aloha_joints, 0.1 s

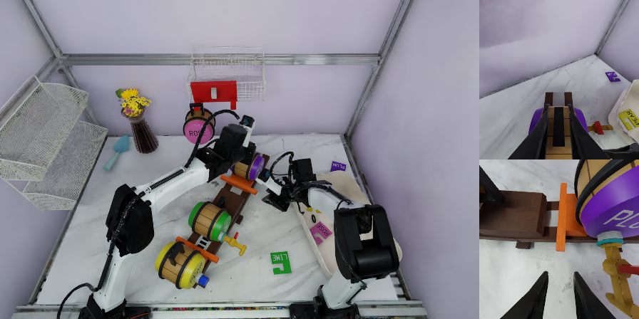R joints 8 94 54 -18 -32 -46, 365 -161 86, 37 59 -72, 88 -47 7, 33. L joints -42 126 114 -19 -11 -7, 491 -95 215, 75 -42 -51, -48 -88 1, 29. Camera -126 -55 884, 64 -1 -77, -2 -100 0
[-0.729, 2.205, 1.986, -0.332, -0.199, -0.128, 0.31, 0.139, 1.644, 0.948, -0.307, -0.563, -0.809, 0.35]

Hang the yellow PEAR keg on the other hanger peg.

[-0.733, 2.170, 1.952, -0.332, -0.205, -0.132, 0.31, 0.162, 1.597, 0.908, -0.278, -0.565, -0.775, 0.71]
